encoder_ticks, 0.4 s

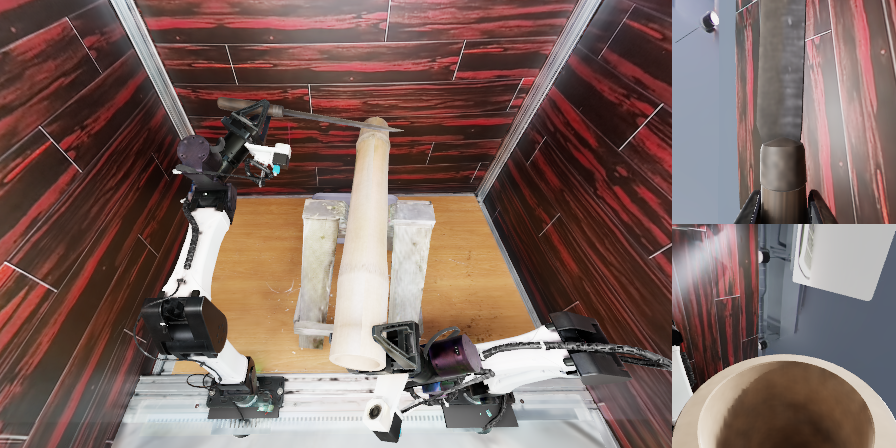R joints 90 72 36 85 4 -96, 7 31 460, 6 67 74, -9 -73 68, 76. L joints 0 93 96 28 36 93, 460 211 566, 71 -58 39, 52 6 -85, 25. Camera -118 58 878, 63 0 -78, -1 -100 -1
3077,2868,2453,3013,2097,953,76,2052,3104,3139,2362,2454,3102,25

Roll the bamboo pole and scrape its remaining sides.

3076,2868,2454,3006,2098,960,36,2136,2704,2850,2337,2541,3037,0
